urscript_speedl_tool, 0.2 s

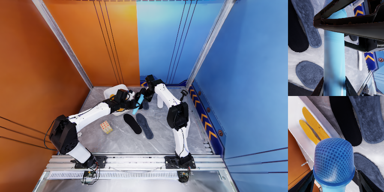R -20 613 501, -52 84 17, 79 54 -29, 68. L -53 607 420, 68 64 36, 73 -64 -24, 31. Camera 788, 0 76 65, 100 1 0

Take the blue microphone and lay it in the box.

speedl(in_tool([-0.013, 0.065, -0.088, -0.11, 0.12, -0.14]), a=5) # right
rq_move(65) # right
speedl(in_tool([0.029, -0.064, -0.005, 0.31, 0.10, -0.07]), a=5) # left
rq_move(188) # left
